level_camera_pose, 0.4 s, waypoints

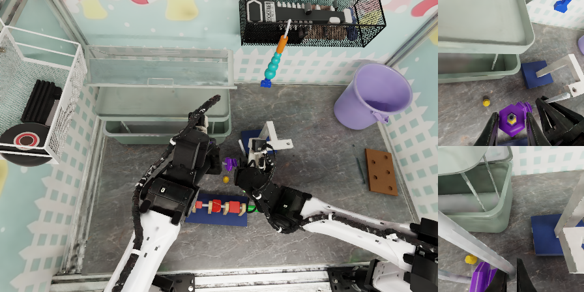R 119 630 241, -20 49 85, 98 15 14, 9. L 12 543 232, 31 66 68, 94 -31 -14, 26. Camera 750, 6 91 40, 100 -7 0
R530658310480549585598515514009 L503636308531566568594469486026

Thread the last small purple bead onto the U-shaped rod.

R530657311481549585598515514000 L504638308532566568594469486000
